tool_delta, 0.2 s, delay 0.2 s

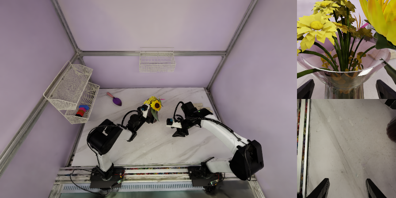R 168 737 341, -54 84 -3, 1 4 100, 55. L 24 726 503, 60 4 80, 80 0 -60, 92. Camera 890, 1 77 64, 100 -1 0

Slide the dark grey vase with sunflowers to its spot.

R500500500500500500501 L486500399500501500501
